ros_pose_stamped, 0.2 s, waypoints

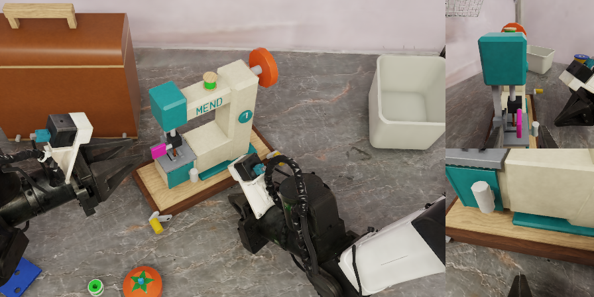R 327 -51 45, 65 60 -47, 67 -74 -1, 0. L 334 111 171, 51 -86 0, -86 -51 0, 28. Camera -29 0 681, 59 -4 -81, -2 -100 4
right_pose: {position: {x: 0.3274, y: -0.0514, z: 0.0447}, orientation: {x: -0.802, y: -0.305, z: -0.478, w: 0.190}}
right_gripper: {position: 0.0000}
left_pose: {position: {x: 0.3343, y: 0.1113, z: 0.1711}, orientation: {x: 0.615, y: -0.350, z: 0.616, w: 0.347}}
left_gripper: {position: 0.0282}

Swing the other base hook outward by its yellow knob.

right_pose: {position: {x: 0.3452, y: -0.0875, z: 0.0415}, orientation: {x: -0.810, y: -0.276, z: -0.488, w: 0.172}}
left_pose: {position: {x: 0.3343, y: 0.1113, z: 0.1711}, orientation: {x: 0.614, y: -0.351, z: 0.616, w: 0.347}}
left_gripper: {position: 0.0284}
